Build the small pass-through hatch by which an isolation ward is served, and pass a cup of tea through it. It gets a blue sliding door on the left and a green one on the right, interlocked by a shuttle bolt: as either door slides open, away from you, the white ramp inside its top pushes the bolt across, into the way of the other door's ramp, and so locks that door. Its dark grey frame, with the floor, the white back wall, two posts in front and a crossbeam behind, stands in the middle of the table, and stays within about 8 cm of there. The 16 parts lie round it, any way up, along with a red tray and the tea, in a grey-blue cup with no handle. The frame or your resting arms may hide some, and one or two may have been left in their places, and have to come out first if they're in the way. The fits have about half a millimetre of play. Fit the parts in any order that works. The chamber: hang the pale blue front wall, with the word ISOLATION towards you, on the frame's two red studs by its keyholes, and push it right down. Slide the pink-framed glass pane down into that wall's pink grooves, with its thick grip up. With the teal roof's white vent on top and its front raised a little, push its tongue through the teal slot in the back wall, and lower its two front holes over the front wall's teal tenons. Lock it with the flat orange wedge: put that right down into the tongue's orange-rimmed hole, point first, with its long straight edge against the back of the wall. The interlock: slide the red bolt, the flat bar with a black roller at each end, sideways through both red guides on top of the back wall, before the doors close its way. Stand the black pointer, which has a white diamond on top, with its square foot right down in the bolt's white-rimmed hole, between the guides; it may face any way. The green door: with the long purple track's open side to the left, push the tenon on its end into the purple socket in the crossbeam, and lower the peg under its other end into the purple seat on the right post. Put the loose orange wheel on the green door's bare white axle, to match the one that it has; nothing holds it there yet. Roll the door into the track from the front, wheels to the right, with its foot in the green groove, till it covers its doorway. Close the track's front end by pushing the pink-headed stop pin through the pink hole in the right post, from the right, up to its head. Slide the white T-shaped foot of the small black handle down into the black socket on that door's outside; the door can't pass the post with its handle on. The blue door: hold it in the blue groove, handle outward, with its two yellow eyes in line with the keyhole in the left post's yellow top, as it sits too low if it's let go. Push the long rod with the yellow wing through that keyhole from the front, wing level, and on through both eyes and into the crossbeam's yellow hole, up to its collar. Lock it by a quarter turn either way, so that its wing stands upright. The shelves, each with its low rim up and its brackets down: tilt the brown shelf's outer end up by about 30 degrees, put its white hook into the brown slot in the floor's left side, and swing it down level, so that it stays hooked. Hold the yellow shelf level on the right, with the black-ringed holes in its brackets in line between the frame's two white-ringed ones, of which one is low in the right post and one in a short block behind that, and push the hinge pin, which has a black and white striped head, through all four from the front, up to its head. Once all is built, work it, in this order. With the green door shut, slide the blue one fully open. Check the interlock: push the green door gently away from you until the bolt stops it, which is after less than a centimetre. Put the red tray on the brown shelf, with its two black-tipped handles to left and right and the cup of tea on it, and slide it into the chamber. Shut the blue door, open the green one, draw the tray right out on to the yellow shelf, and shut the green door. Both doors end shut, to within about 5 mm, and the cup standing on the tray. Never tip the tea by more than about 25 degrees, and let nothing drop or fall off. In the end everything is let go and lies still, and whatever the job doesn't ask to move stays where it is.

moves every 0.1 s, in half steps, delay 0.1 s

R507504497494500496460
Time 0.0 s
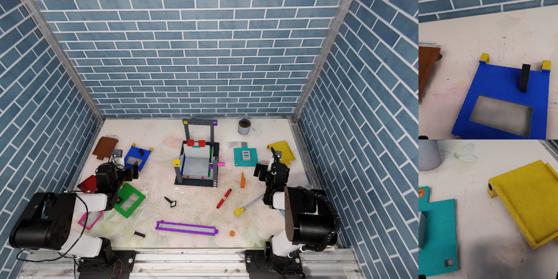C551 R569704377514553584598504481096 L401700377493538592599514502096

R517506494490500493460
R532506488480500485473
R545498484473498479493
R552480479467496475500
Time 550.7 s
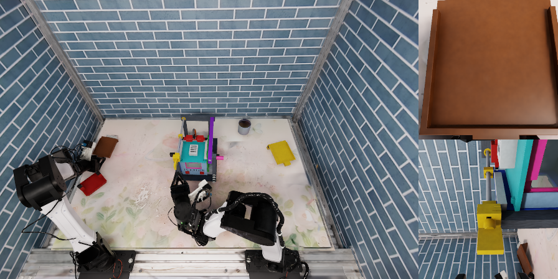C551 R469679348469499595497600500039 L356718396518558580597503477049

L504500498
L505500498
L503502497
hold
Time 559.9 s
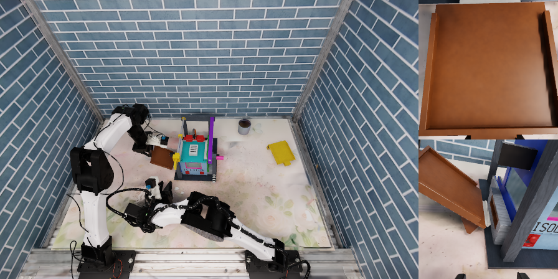C551 R451703354519526595597480486039 L430694388518598498494499400030

L502494504
L502494504
hold
hold
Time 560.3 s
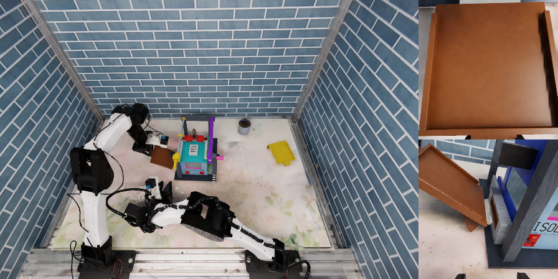C551 R451703354519526595597480486039 L431694388519598499493500400030

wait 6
L504500498
L510500498
L514500498
L517500499
L517500499
L519502498
L518504496
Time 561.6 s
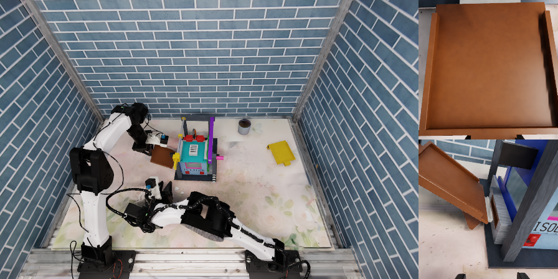C551 R451703354519526595597480486039 L431693388519598499494501400030

L516504497
L514504498
L513504499
L513504499
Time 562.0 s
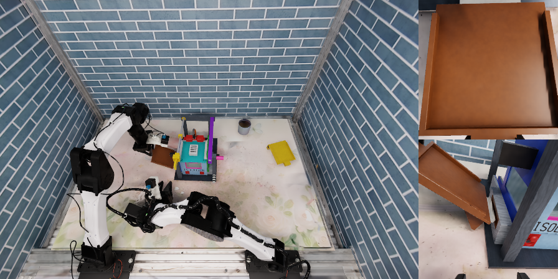C551 R451703354519526595597480486039 L431693388519598499494500400030

L513504499
L510504498
L506504499
L503504501
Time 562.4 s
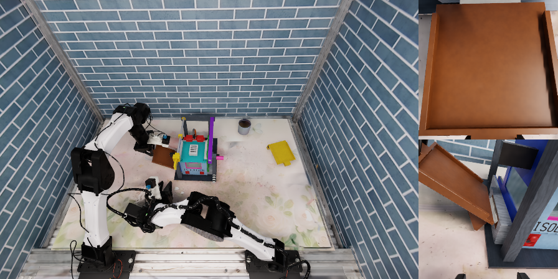C551 R451703354519526595597480486039 L432693388519598499494500400030

L503504501
L503504501
L503504501
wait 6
L501504502
L500508500
L500508500
L500508500
L499508498
L499508498
L499508498
L499508498
L499506498
L499506498
L500506496
L498506496
L499504498
hold
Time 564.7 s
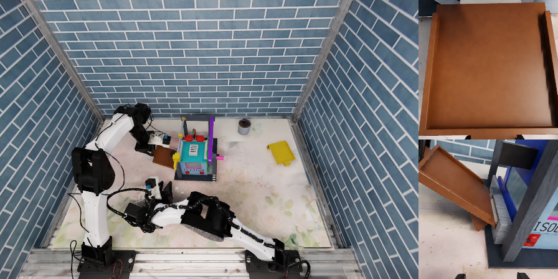C551 R451703354519526595597480486039 L433694388520598500494501400030

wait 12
L502496499
L505494498
L510496498
L514498498
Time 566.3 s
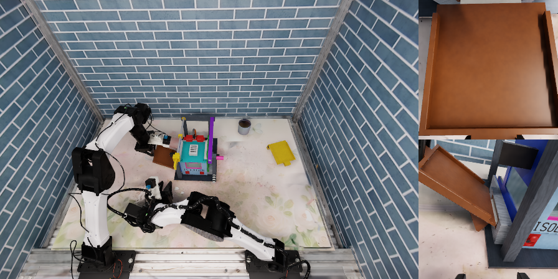C551 R451703354519526595597480486039 L433693388520598499494500400030

L511500500501500497490
L506500499
L502502499499498494490
L502502499500498491490
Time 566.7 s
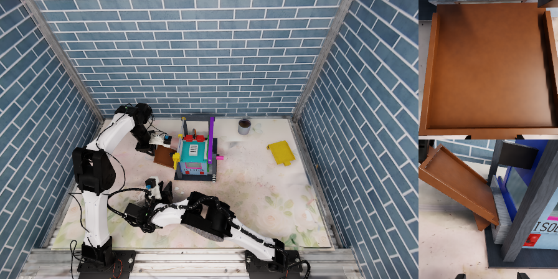C551 R451703354519526595597480486039 L434693388520598499494501400030

L502504499501500487490
L504506498500500485490
L499504498500500480490
L499504498502500479490
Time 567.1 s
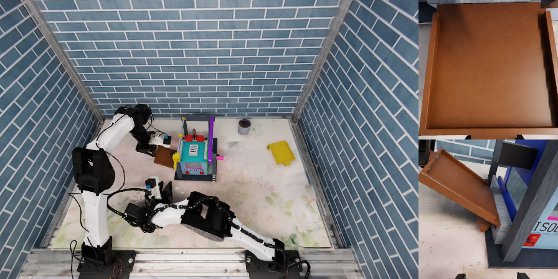C551 R451703354519526595597480486039 L434695388524597498495500400030

L499502498503502477490
L500500500503502477490
L502496499504504479490
L502494499506504480490
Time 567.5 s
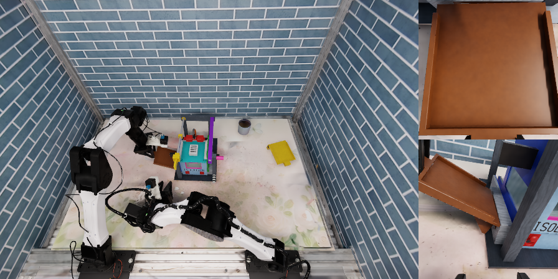C551 R451703354519526595597480486039 L433697388532595497495498400030

L504492498505502482490
L505488498505502487490
L508484499507502490490
L508484499506502493490
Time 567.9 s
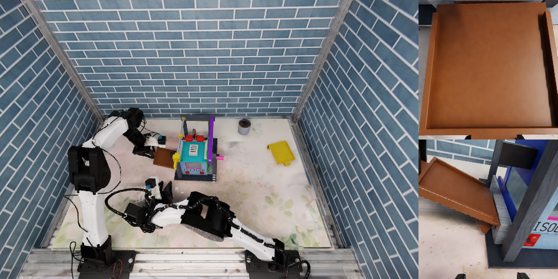C551 R451703354519526595597480486039 L432699388536593497495498400030

L508484499506502493490
L508484499506502493490
L508484499506502495490
L508484499505502496490
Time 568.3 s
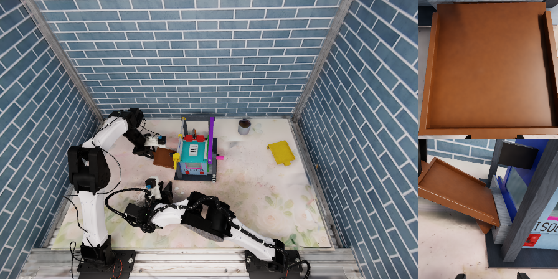C551 R451703354519526595597480486039 L432699388537593498495499400030

L506484499504502494490
L506484499
L506486499
L508486499
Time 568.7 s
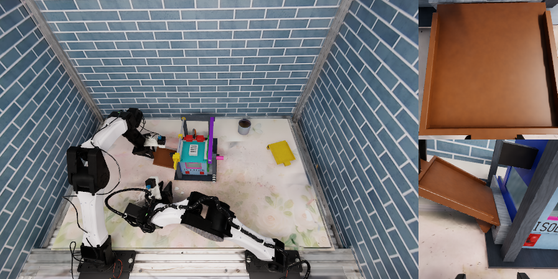C551 R451703354519526595597480486039 L432698388537593498494500400030

L506488499
L506488499
L506488499
L508488499
L508488499
L506488499
L506488499
L506490499
L506490499
L505490498
L506490499
L505492498
L504494498
L504494498
hold
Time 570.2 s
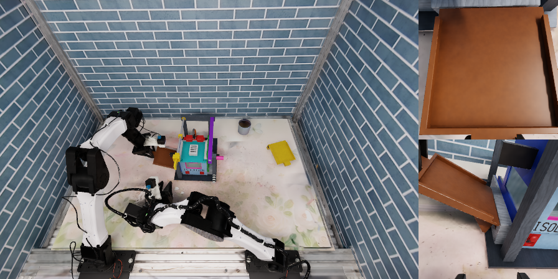C551 R451703354519526595597480486039 L433697388539592499494501400030

hold
L498506501
L496508502
L496510500
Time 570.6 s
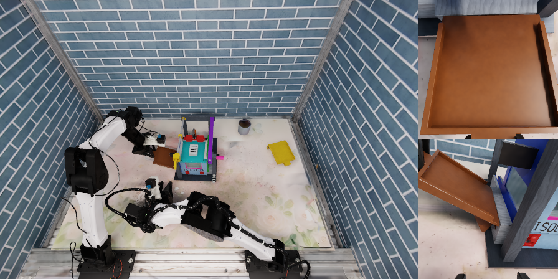C551 R451703354519526595597480486039 L433696388541591499494502400030

L496510500
L496510502
L496508502497500499490
L496508502498500496490
L498508501498500495490
L498508501499500492490
L498508501497500488490
L500508500499500487490
L503506501499500487490
L501506502499500487490
